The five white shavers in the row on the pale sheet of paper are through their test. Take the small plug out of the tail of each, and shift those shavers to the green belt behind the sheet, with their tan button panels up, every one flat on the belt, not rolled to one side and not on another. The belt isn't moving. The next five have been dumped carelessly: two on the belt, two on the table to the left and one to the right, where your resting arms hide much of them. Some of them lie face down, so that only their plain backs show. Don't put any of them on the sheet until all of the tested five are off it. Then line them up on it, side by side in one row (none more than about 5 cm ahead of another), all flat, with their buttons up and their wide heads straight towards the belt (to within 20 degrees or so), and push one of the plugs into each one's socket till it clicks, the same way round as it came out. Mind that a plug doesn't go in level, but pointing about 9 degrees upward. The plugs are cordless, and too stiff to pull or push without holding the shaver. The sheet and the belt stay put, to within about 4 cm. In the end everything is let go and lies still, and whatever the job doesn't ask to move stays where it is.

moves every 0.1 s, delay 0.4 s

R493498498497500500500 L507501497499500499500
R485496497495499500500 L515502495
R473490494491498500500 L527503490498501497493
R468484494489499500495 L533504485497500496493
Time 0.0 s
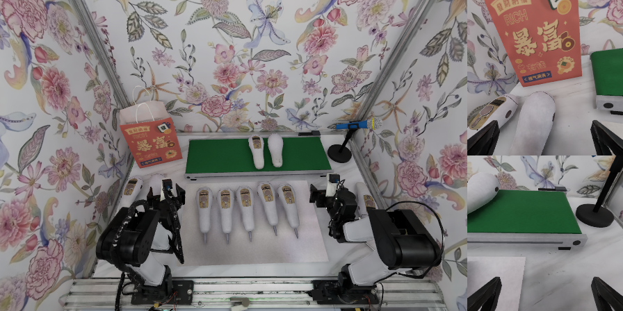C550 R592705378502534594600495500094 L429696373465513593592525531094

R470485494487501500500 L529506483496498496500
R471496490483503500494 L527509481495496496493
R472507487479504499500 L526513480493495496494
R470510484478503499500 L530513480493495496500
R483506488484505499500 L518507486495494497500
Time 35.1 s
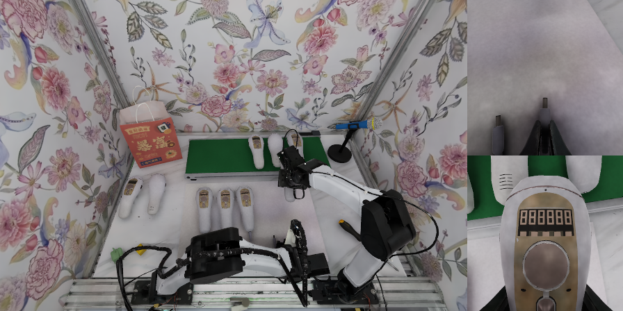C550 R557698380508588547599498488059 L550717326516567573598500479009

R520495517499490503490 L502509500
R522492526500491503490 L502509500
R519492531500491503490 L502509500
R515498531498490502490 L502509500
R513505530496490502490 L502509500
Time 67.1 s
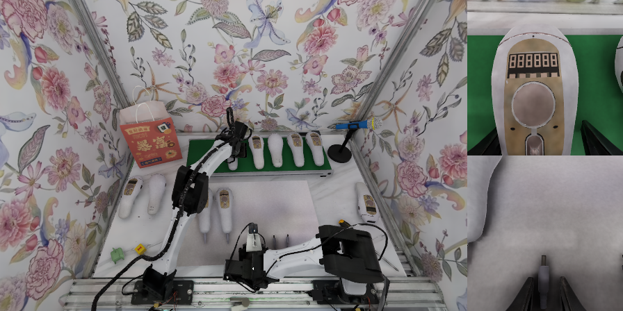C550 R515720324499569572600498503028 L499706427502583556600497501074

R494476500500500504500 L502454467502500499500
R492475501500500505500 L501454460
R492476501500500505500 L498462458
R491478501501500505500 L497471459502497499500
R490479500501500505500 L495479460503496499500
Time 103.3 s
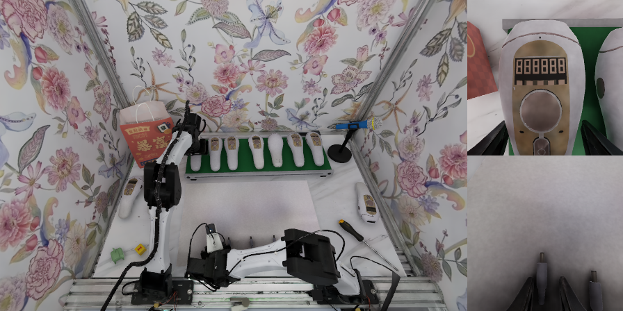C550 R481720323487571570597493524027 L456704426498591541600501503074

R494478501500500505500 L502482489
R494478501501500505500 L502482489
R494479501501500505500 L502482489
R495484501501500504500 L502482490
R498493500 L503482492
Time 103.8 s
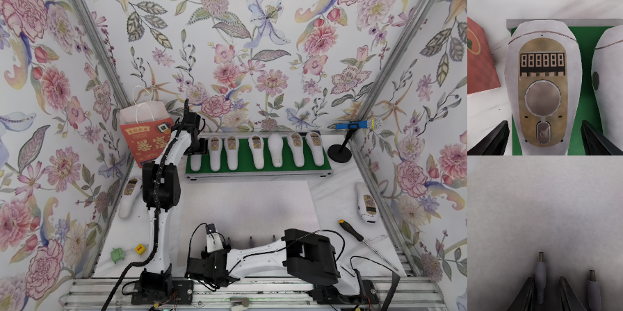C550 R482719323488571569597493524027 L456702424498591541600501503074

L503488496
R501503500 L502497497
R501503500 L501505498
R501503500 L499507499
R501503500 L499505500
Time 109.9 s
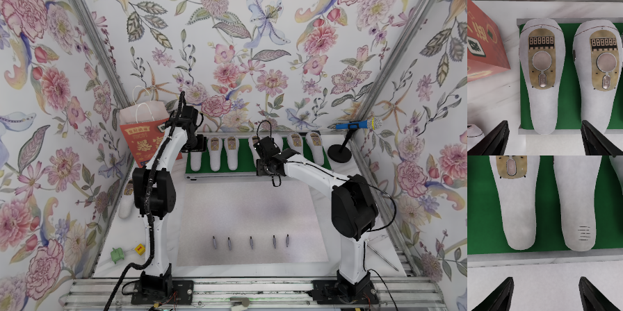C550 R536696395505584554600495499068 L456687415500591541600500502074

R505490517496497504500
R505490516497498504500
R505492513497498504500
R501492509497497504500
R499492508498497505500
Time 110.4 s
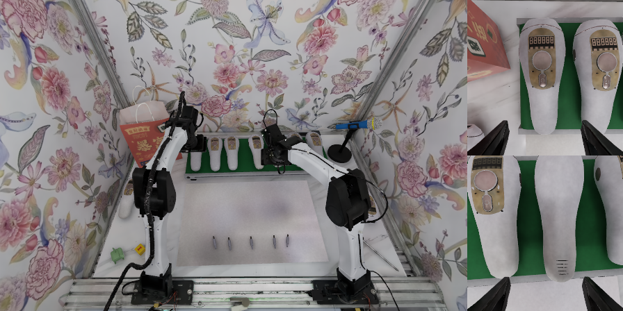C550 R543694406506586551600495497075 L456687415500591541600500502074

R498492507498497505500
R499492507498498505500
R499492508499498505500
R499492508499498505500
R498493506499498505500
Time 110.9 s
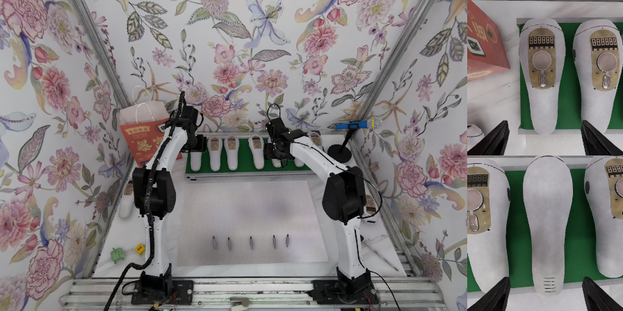C550 R547693411507587548600494496075 L456687415500591541600500502074

R496493505499497505500
R495493502499497505500
R494493502500497505500
R493493502500497505500
R493492503500498505500
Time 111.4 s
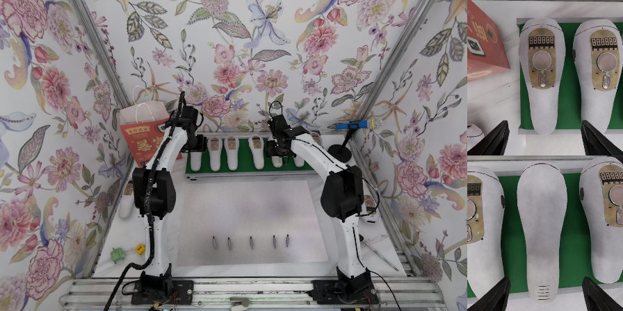C550 R549693413507588547600494495075 L456687415500591541600500502074

R494493502500498504500
R497496501500499503500
hold
hold
hold
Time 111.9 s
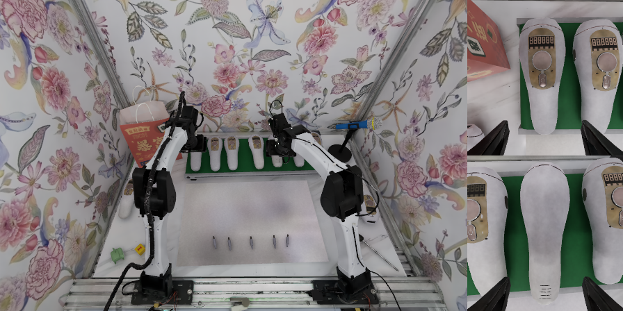C550 R548691414504588547600497497075 L456687415500591541600500502074

hold
hold
R502508503
R503515506
R503529512500501499500
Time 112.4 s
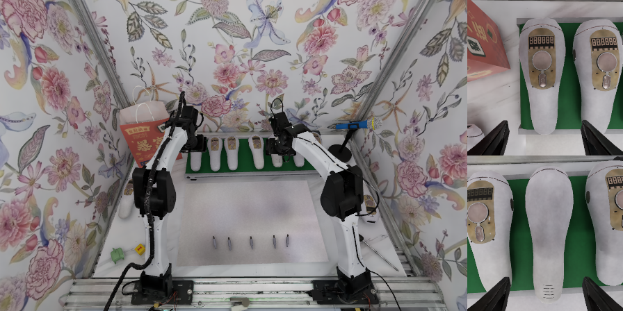C550 R547691414502588547600499498075 L456687415500591541600500502074

R503540517
R501537517
R500536517
R499530517503501501500
R498523515504501502500
R498519512503500501500
R498512509
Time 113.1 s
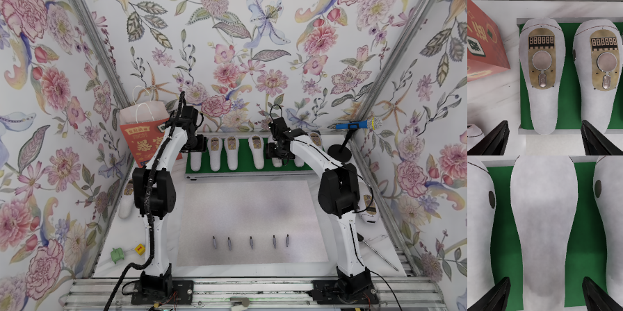C550 R549702416504590544600497497075 L456687415500591541600500502074

R498506507
R498503506503500501494
R499503505502500501494
R499503504
R499503503
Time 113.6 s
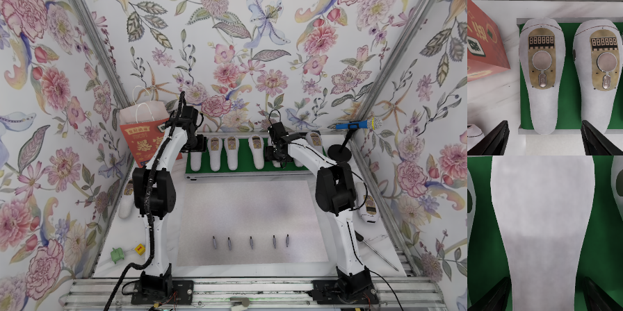C550 R549709419504589545600498496075 L456687415500591541600500502074

R499503502
R500504501
R500503501500500500464
R500501501500500500464
R500500500500500500480
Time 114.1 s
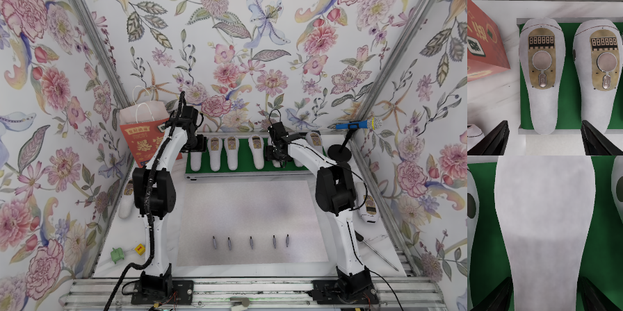C550 R549709420503588547600499496070 L456687415500591541600500502074

R500500500500500500485
R501499500500500500485
R501497500500500500485
R501491498
R502486496
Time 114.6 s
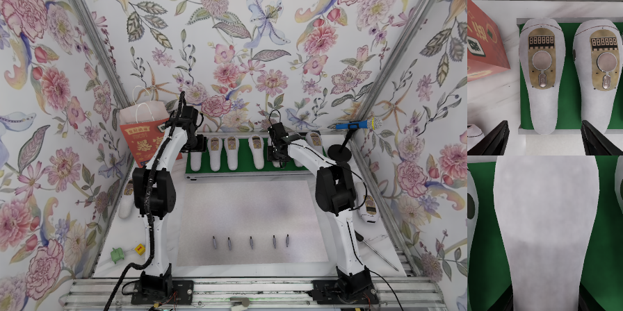C550 R549709421502588547600499497050 L456687415500591541600500502074

R504472490
R506458483
R509442472
R512427463
R509430473504501501490
R507426476507501502490
R507431475507501502490
R507442475505501501490
R506447477505501501490
R503456485506501501490
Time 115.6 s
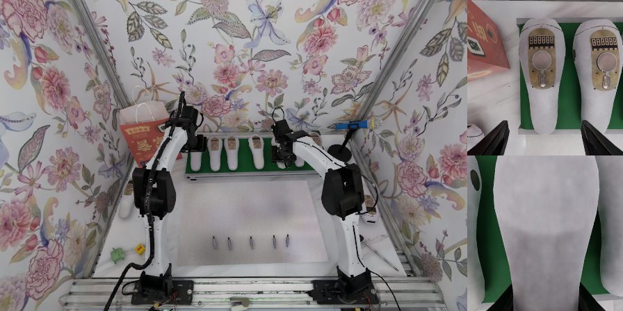C550 R552700412504591542600497497050 L456687415500591541600500502074

R502464490506501501490
R501469494506501501490
R501470495507501501490
R500469496507501502490
R500468497507501502490
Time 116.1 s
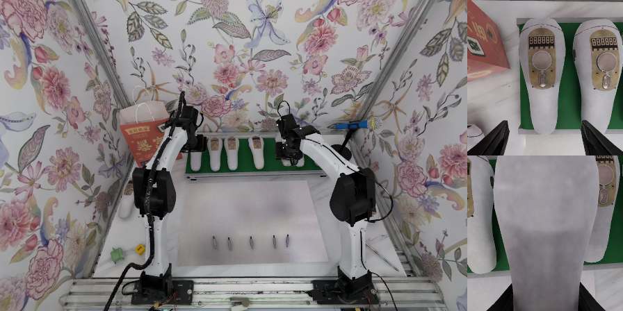C550 R554690406504591542600497497050 L456687415500591541600500502074

R500467500508501502490
R500472501507501502490
R500482501505501501490
R499493502
R499500503
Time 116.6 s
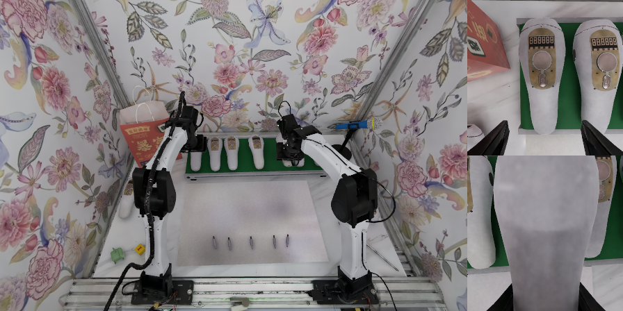C550 R554688404504591542600497497050 L456687415500591541600500502074

R499502503
R499502503
R499502503
R499502503
R499503503
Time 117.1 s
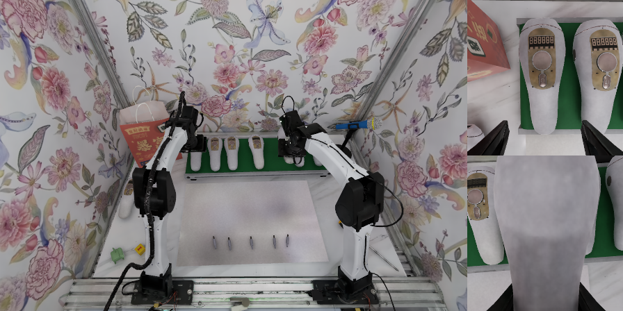C550 R555681404503589546600499496050 L456687415500591541600500502074

R499504502
R499505501
R500505501
R500505501
R500505501
R500505501
R500504501
R500502501
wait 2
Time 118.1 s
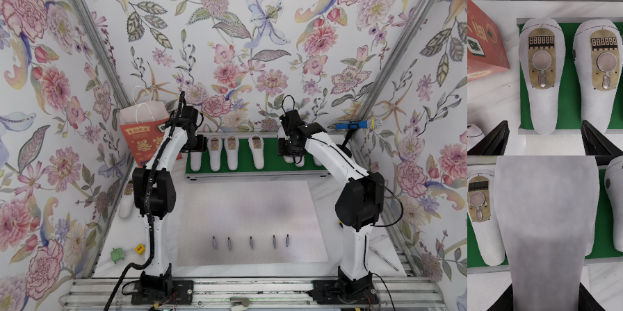C550 R554681404503588547600499496050 L456687415500591541600500502074

hold
R497500498500500503490 L502500498499500497500
R494500495500500505490 L505499495499501494500
R486501488499499512490 L511499488497502488500
R479502480499498518490 L516497482497503482500
R472497473499497524490 L520488478498503477500
R468485471501497529490 L521478477500503473500
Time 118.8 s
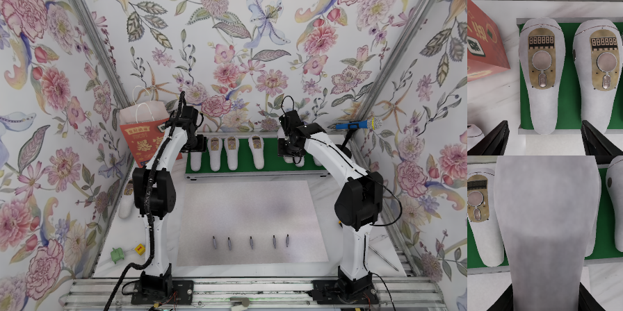C550 R554682405503588547600499496050 L457687415500591541600499501074

R463475474504497532490 L524472479502503471500
R461475475505497533490 L526473479502504470500
R460479474504496533490 L527477478500504470505
R460483474503496533490 L528479478499505470505
R460482474502496533490 L528479477499505469500
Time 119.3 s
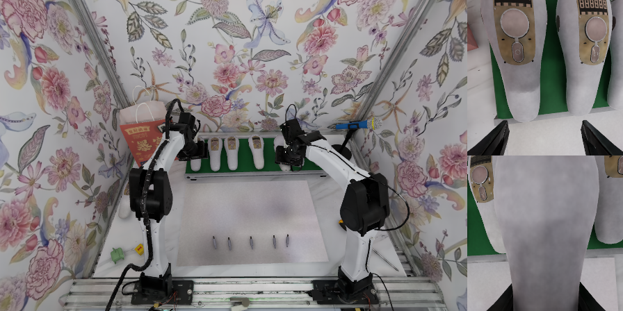C550 R549688398487590542598517495050 L462692406521593532598479499074

R460480475503496534490 L528477477500505469500
R460477475504495534490 L528475476500505468500
R460475475505495535490 L528473478501505468500
R459473476505494535490 L528473478501505468500
R459471476506494535490 L528473477500505468500
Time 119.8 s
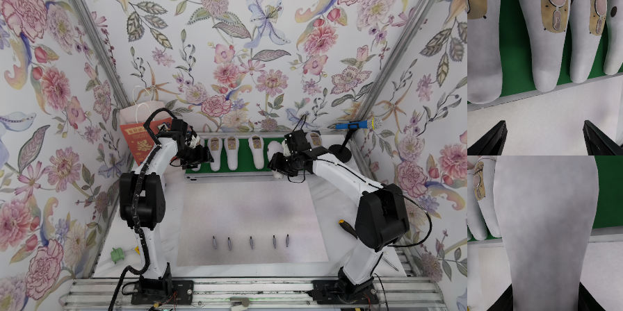C550 R538688388459581543588548493050 L470691397550583525586449498078

R460470476506494535490 L527472477500505467505
R461469475506494535490 L526471478500505467505
R462467475507494535490 L525471478501505467500
R463465475508494536490 L525470478501506467500
R465463476509494535490 L524469478501506468500
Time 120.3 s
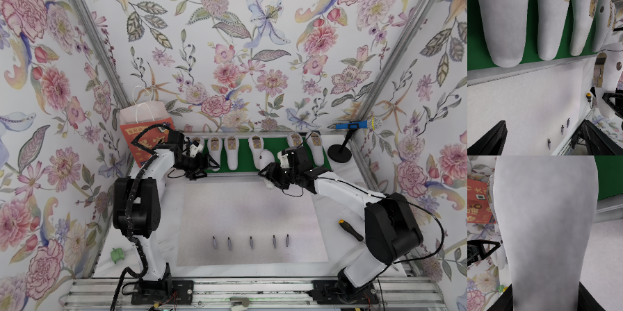C550 R527689379435564542567574491050 L479690387575563519564423500079

R468461478509494533490 L523468481502506470500
R474462483509495528490 L519468485504506474500
R478469485509495524490 L517468488505506478500
R483476486507496520490 L514468491506506481500
R487481486506496517490 L512470491505506483500
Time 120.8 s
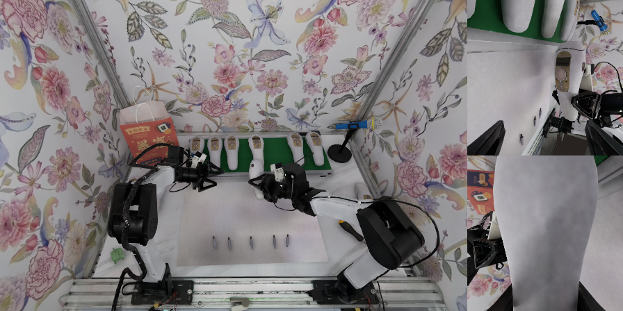C550 R516689369418539542539592490050 L486689377592536515535407505082

R490483487506496515490 L510471491506506486500
R492483489507497514490 L508475491505506488500
R494484490507497511490 L506480493505505491500
R494485489507497510490 L506486492503505492500
R494485489506497509490 L506491492502505492500
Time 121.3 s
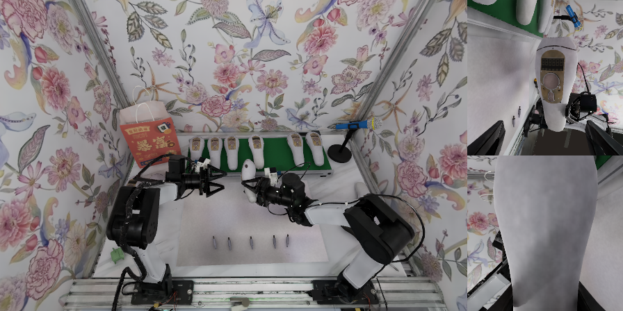C550 R508685365411519541517598493050 L491686373598515514514401507082

R495487489506497509490 L506493491501505493500
R497490490506498507490 L505493493502504495500
R500491492506498505490 L503491495503503496500
R501491494506498504490 L502492496503503498500
R501491494506498503490 L501497497502502499500
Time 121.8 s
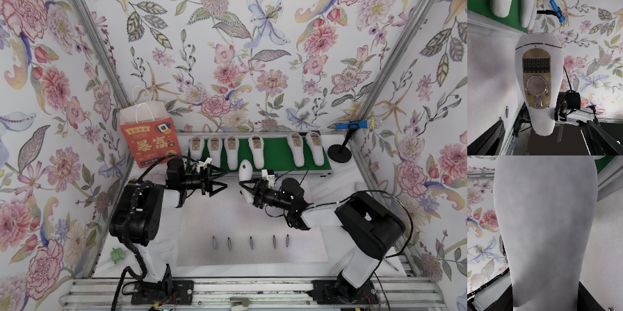C550 R506683363409509540507600494050 L493682371599504511503400505082

R501492494505498503490 L501499497
R501494494505498502490 L501500497
R500495495504498501490 L501500498
R499496497503499501490 L501501498
R499497498
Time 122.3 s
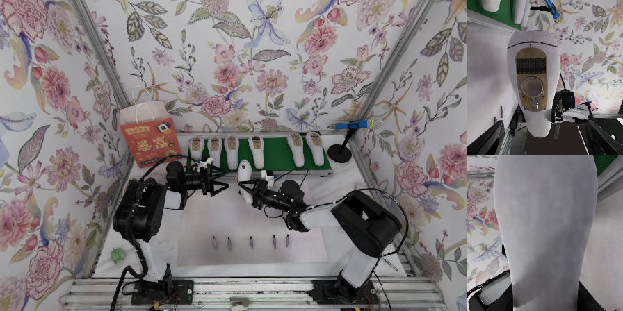C550 R505682363409505540504600495050 L494679370600500510500400504082

R499499498
hold
hold
hold
hold
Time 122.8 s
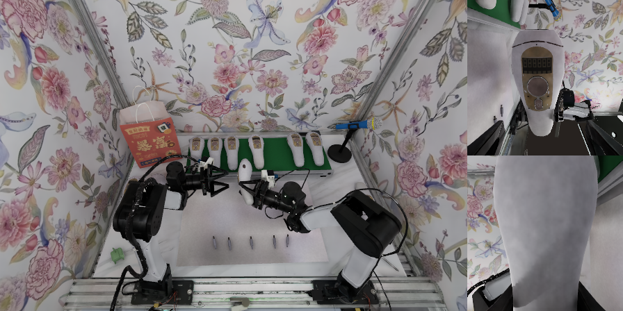C550 R505680362409502540501600498050 L494679370600500509499400502082

L509502501499502500500
L518504502499504500500
L528504503499505499500
L531500507501504499500
L528495509
